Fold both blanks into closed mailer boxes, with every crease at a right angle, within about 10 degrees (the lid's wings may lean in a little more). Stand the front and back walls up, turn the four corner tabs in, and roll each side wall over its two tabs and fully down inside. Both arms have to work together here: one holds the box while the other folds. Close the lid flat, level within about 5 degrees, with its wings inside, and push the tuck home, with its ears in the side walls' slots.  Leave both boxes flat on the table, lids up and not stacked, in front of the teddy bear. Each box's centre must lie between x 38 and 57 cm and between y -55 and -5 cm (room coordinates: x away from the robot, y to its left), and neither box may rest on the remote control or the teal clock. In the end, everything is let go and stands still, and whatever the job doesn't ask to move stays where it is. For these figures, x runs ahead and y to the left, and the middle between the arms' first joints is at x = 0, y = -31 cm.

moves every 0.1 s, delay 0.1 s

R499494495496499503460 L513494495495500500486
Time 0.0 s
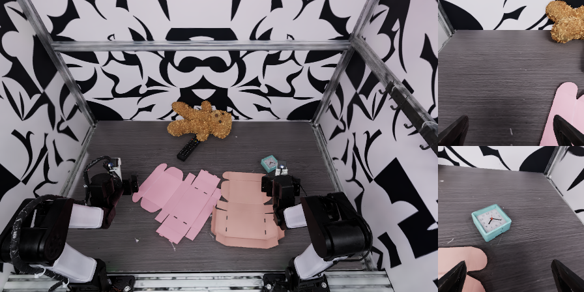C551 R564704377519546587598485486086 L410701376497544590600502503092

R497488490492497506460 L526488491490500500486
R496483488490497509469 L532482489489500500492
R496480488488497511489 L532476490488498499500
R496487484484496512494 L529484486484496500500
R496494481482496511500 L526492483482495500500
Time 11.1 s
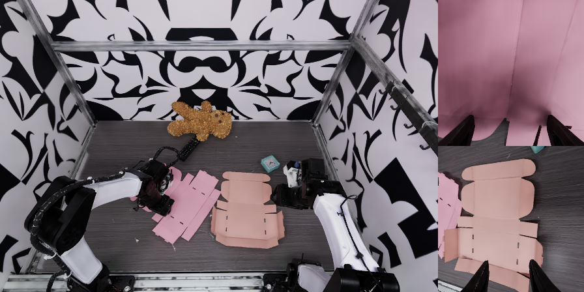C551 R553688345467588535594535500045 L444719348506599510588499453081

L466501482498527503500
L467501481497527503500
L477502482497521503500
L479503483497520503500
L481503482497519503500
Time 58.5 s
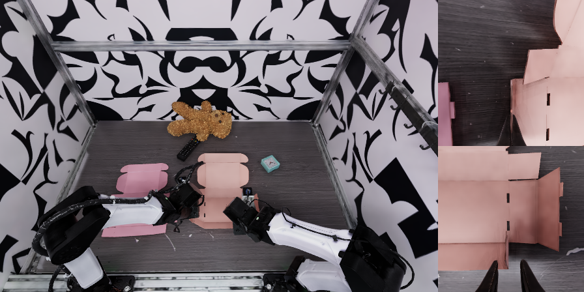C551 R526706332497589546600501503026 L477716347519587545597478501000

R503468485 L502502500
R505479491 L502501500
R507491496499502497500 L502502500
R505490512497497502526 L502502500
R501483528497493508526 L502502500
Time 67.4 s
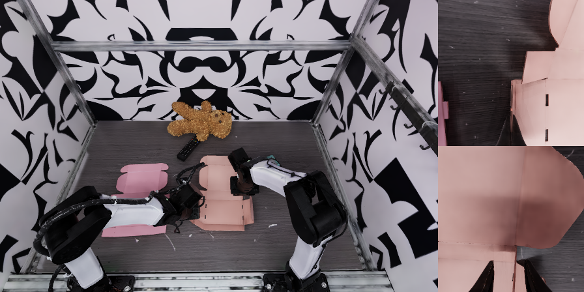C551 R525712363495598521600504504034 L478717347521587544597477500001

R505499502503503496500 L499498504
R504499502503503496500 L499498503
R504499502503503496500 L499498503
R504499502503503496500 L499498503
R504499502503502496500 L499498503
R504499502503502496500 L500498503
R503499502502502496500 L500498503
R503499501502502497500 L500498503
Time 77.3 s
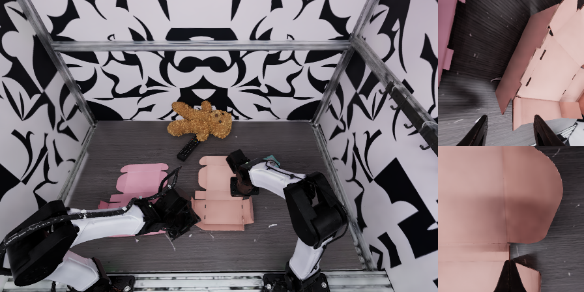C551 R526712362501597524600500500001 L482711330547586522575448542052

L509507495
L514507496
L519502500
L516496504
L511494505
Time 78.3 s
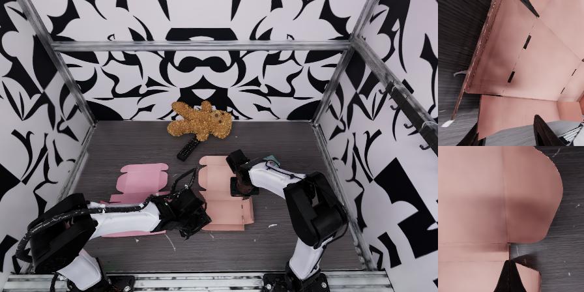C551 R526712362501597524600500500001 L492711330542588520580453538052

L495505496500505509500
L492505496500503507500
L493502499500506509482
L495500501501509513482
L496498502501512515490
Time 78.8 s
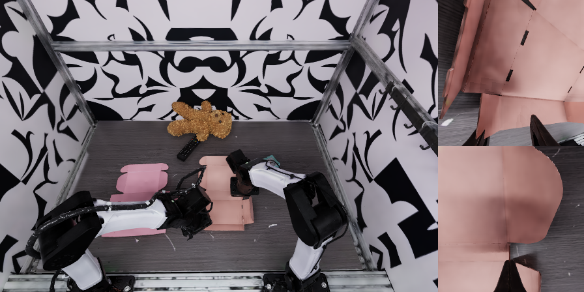C551 R526712362501597524600500500001 L493711330536592517586461533035

L494498502501513517500
L490499499501514518500
L488500498500514520500
L486503496500515520500
L486504495500515521500
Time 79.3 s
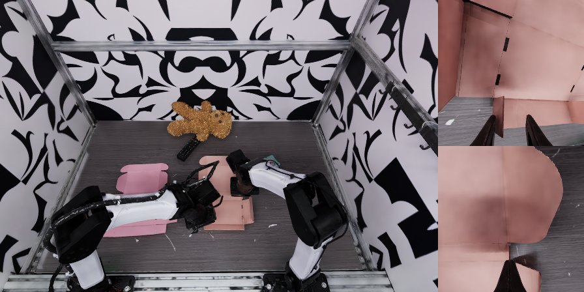C551 R526712362501597524600500500001 L494709332523596514595474520035

L484506493500515522500
L484505493500515522500
L483504494500515521500
L482503495500515521500
L483502496500511517500
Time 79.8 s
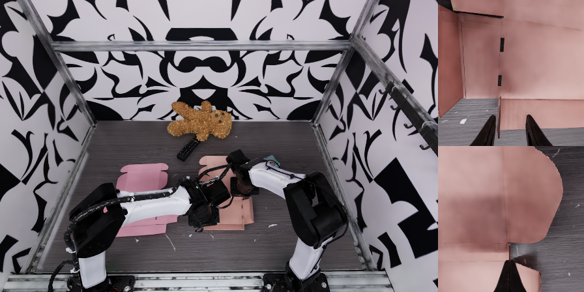C551 R526712362501597524600500500001 L493710332509599512599490506035

L485502496499508513500
L486502496499505510500
L487501496499504508500
L489501497500503507500
L490501497500502507500
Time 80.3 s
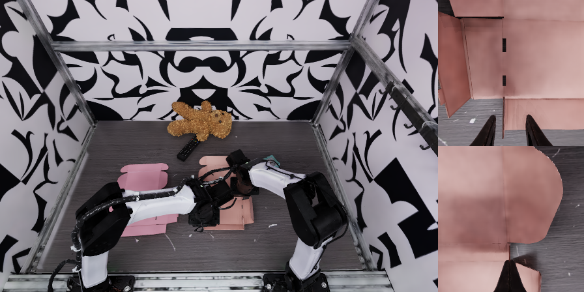C551 R526712362501597524600500500001 L492710332504599512600496501035

L491501497500502506500
L491501497500502506500
L491501497500502506500
L491501497499502506500
L491501497499502506500
L491501497499502506500
L492501497499502506500
L492501497499502505500
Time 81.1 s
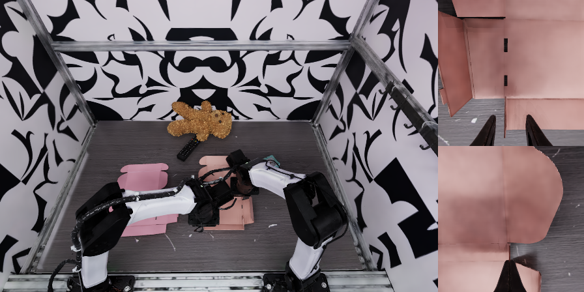C551 R526712362501597524600500500001 L492710332503599512600497501035

L492501497500502505500
L492501497500502505500
L492501497500502505500
L492501497500502505500
L492501497500502505500
L492501497500502505500
L492501497499502505500
L493501498499501504500
L495501499499501503500
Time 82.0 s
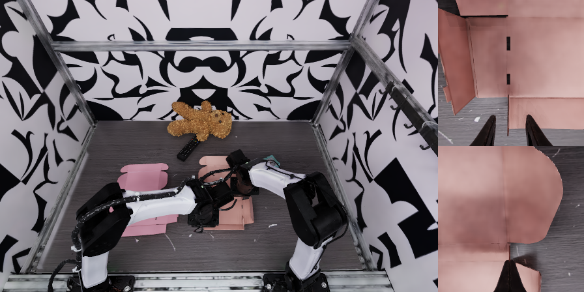C551 R526712362501597524600500500001 L490710331500599512600500499035

L497501500
L498501500
hold
hold
hold
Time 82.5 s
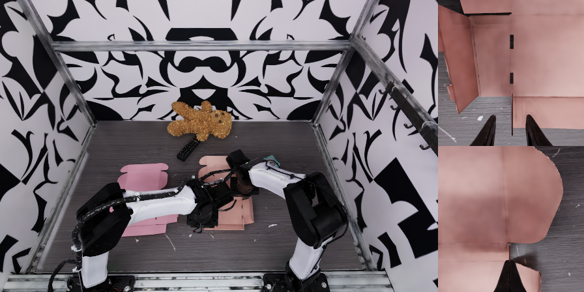C551 R526712362501597524600500500001 L490711331499599512600501499035

hold
hold
hold
L500483498
L500467496
L500453494
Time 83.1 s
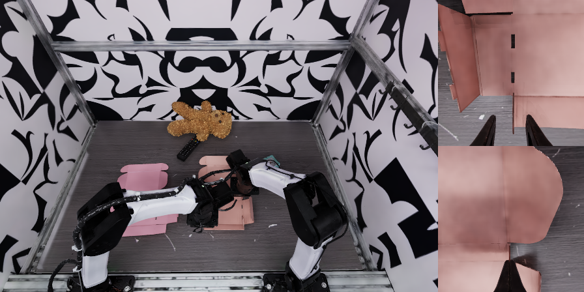C551 R526712362501597524600500500001 L490707331498599511600502498035

L498445491
L495456491
L493470493
L492478507501501494518
L495477522502504487518
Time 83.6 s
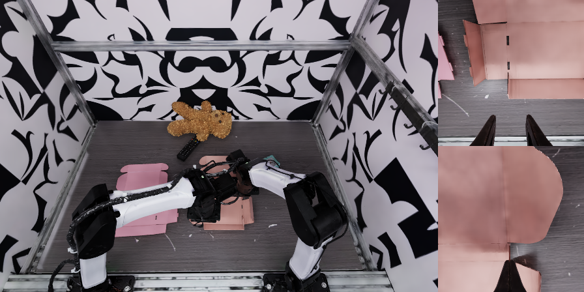C551 R526712362501597524600500500001 L491696331499599512600501496047

L494478534503507480510
L492482540503509476500
L491491538503511474500
L495497537504514473500
L498498538505515472500
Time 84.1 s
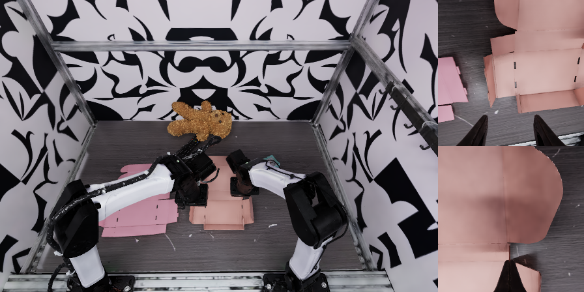C551 R526712362500597524600500500001 L481695346520597512598481492052

L501495539507516471500
L508490528507514475500
L511495518507514476500
L512501511507513476500
L511505507506512478500
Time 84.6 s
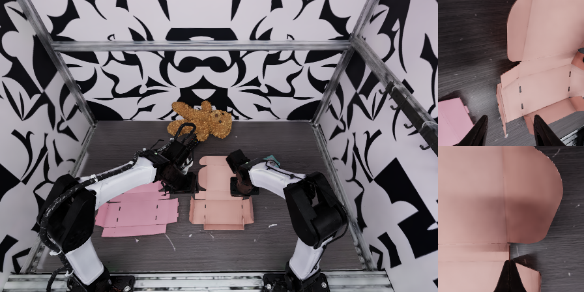C551 R526712362500597524600500500001 L478699355539591511591463482052

L509503508507509479500
L512498509508508481500
L513498506507507482500
L512497505506507484500
L511498504505506486500
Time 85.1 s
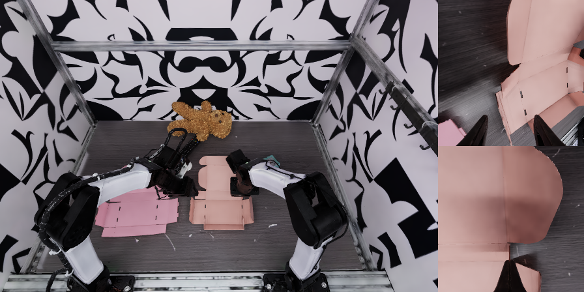C551 R526712362500597524600500500001 L478704356552585510584451476052

L509499504505505487500
L508502502504505488500
L507504501503505489500
L507501501503504490500
L508498501503504491500
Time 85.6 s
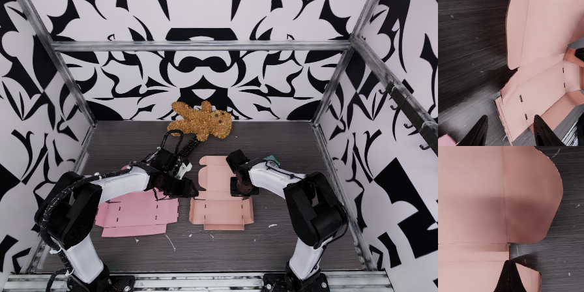C551 R526712362500597524600500500001 L478707357558581511580447472052

L508495501503503492500
L507495501502503493500
L506496500502503493500
L505496500501503493500
L505496500502502494500
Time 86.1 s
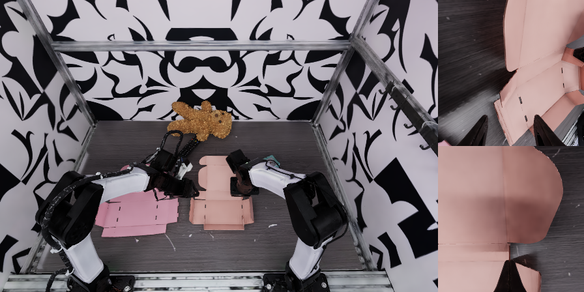C551 R526712362500597524600500500001 L478707357559580511579445471052

L505496500501502494500
L506496500501502494500
L506496500502502494500
L506496500502502494500
L506495500502502494500
L505496499501502494500
L505496499501502494500
L505496499501502494500
L505496499501502494500
L505496499501502494500
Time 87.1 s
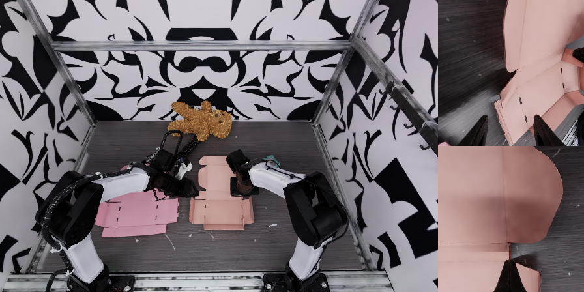C551 R526712362500597524600500500001 L479707357560579511578445471052

L505496499501502495500
L504496500501502496500
L503496501501501497500
L501497501
L501498501
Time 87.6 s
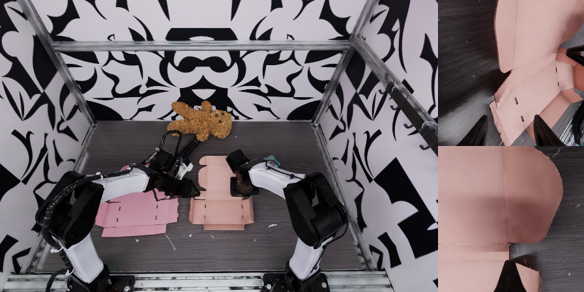C551 R526712362500597524600500500001 L480706357563577510576442470052

hold
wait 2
L500504503
L500509506
L500514509
L501517510
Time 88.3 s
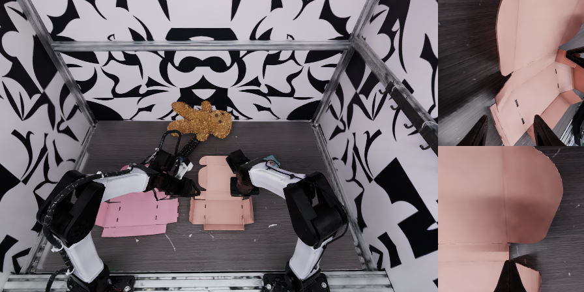C551 R526712362500597524600500500001 L480708358564576510575441470052

L502515512
L503512513
L503505512
L504499511503501498500
L504496509503501499500
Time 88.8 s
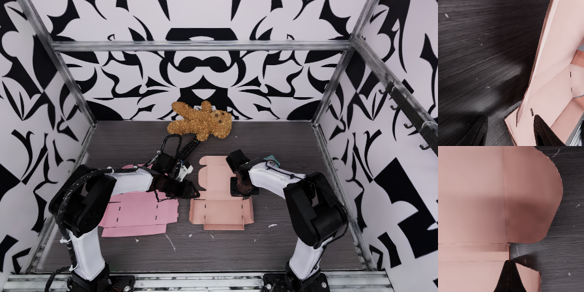C551 R526712362500597524600500500001 L479715360563577509575441471052

L504496507
L510495506
L517495506
L523494506
L526494505
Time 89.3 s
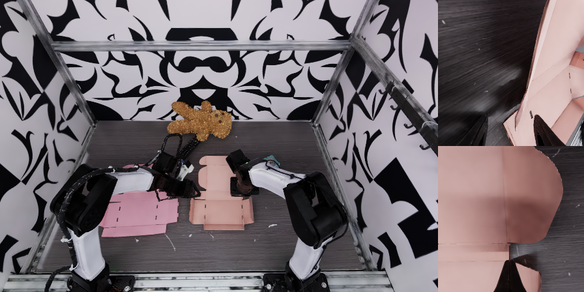C551 R526712362500597524600500500001 L481714361564576509574441469052

L519495505
L511496508502497500500
L509496509502494505500
L513496509502492509500
L517496507502492513500
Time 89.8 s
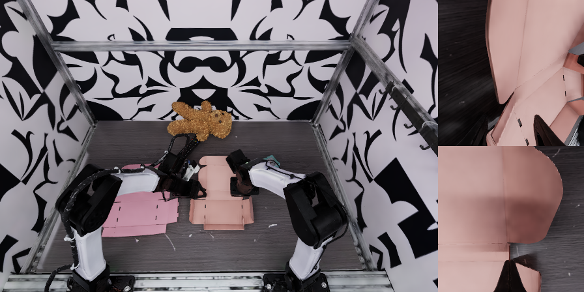C551 R526712362500597524600500500001 L487714360563577510575442469052

L516497505501491515500
L507501505500491512500
L499503504499492509500
L494503503499491511482
L496499502500490514482
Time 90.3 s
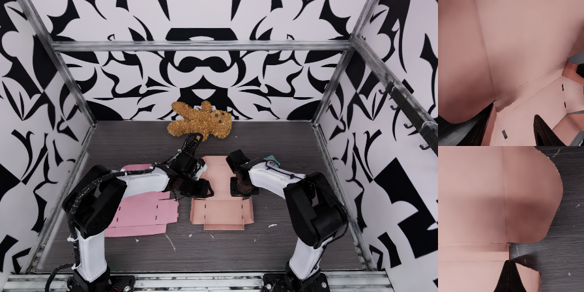C551 R526712362500597524600500500001 L491713361554583514582451472045

L497496502501489517490
L498494501501489519500
L495496501501488520500
L492497501500487521500
L487501501500489517500
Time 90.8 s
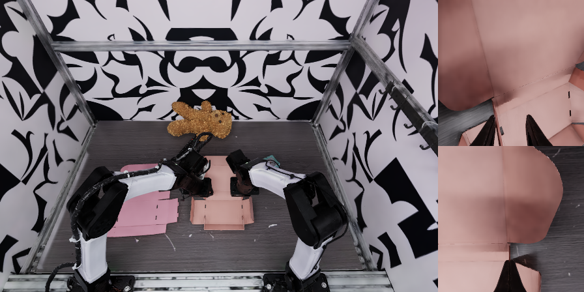C551 R526712362500597524600500500001 L493710361538591519592466478035

L484503501500491514500
L482504502500493511500
L483503503500494509500
L488501504501495507500
L492500503501495506500
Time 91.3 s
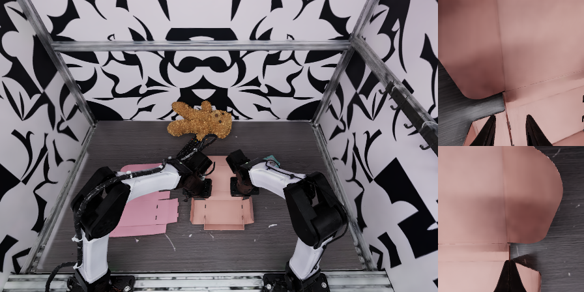C551 R526712362500597524600500500001 L490711360529594519595474483035

L493499503501496505500
L494499503501496504500
L495499503501496504500
L495498503501496504500
L495498503501496504500
L495498503501497504500
L496498503501497504500
L496498503501497503500
L496498504501497503500
L496498504502497503500
L496498504502497503500
L496498504502497503500
L496498504501497503500
L496498504502497503500
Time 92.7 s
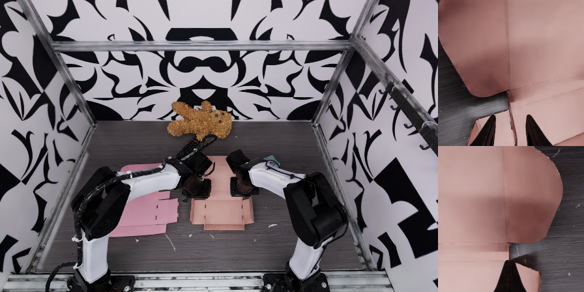C551 R526712362500597524600500500001 L489711360527594519596476484035

L497498503501497503500
L497498503501497503500
L497498503501497503500
L498498502501497502500
L498498502501498502500
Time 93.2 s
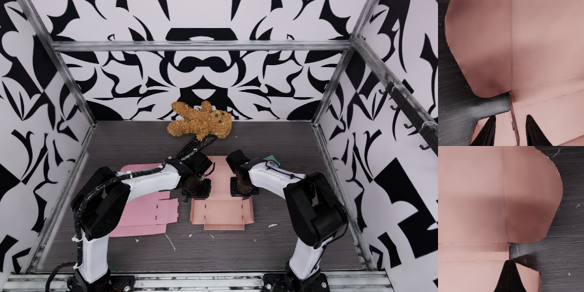C551 R526712362500597524600500500001 L489711360526594520596477484035

L498498502501498502500
L498498503501498502500
L498498502501498502500
L498498502501498502500
L498498502501497502486
L498497502501496502486
L499497502501496502472
L498497502501496502479
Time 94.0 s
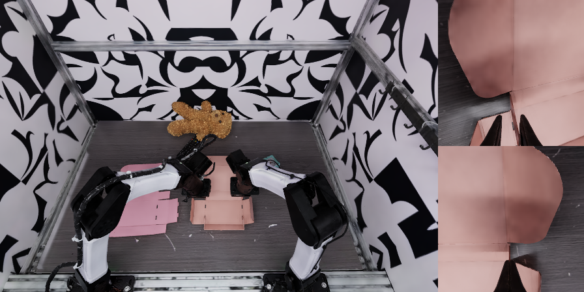C551 R526712362500597524600500500001 L489711360526594520596477486007

L498497503501497502494
L498498502501499503500
L498497502502499503500
L498497502502500503500
L498497502502500503500
L498498502502500503500
L498497502502500503500
L498497502502500503500
R500500500500500500525 L498497502502500503500
R500500500500500500525 L498497502502500503500
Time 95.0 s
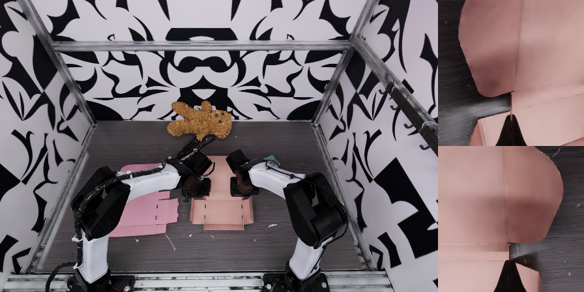C551 R526712362500597524600500500016 L488711360526594520596476489001

R500500500500500500518 L498497502502500503500
L499497502
L500498501
L500498501
hold
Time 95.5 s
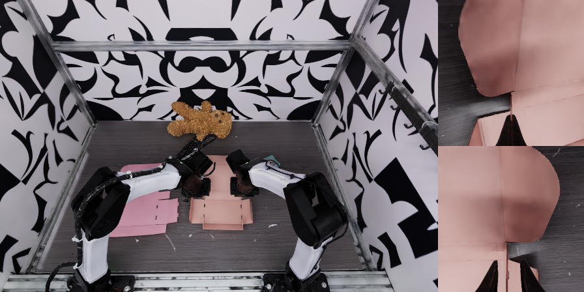C551 R526712362500597524600500500026 L488711361523595522597479489001

hold
hold
R500485496
R500471492
R500472492
R499462490
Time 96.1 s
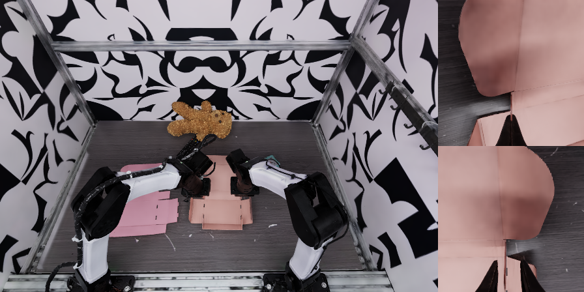C551 R526708362501597523600499500026 L488711361523595522597479488001

R500458487
R501467487
R502477490
R504490491
R509491489503503505474 L503500500500497506500
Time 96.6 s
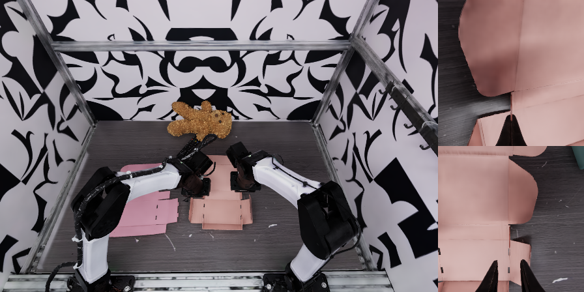C551 R525699360500597524600500501026 L488711361523595522597479488001

R513486487508504512474 L504500499500493513500
R517482483512505517490 L505501499500490518500
R517480486514505520500 L499505496499487522500
R513481490515504522500 L489507492505488518500
R510484491515503522500 L483507490513490512500
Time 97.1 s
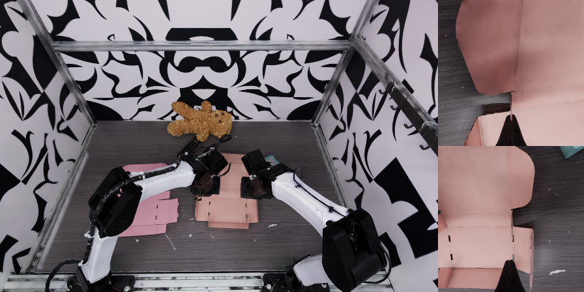C551 R533694353486593535599516495000 L495709362507596526600494493001

R509484492515502522500 L481505488519492507500
R508482492516501522500 L485497492524493503500
R508481492516501522500 L489496495526494501500
R508481491516501522500 L491496498527495499500
R490489504513499517500 L492496501520495499500
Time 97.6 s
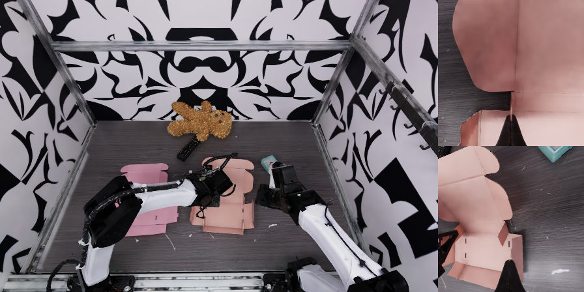C551 R540689348468579552591541492000 L492711356501586550600502495001

R472497516510498513500 L492496504513495499500
R460502525508498509500 L492496506507495499500
R459506529507500508500 L492496505505495499500
R464503532509504508500 L492497503503496499500
R468498534511506508500 L492498502503496499500
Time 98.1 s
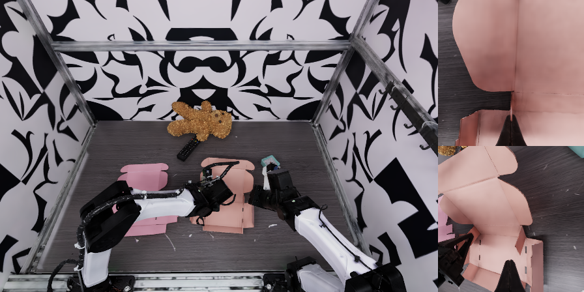C551 R529693353459574553587550497000 L492710356500582558600503496001

R478495527510506506500 L492498502503496499500
R482493524509505506500 L492498502503496499500
R484492522509505506500 L492498502502496499500
R483494520508504505500 L492498501502497499500
R483493518507503505500 L492498501502497499500
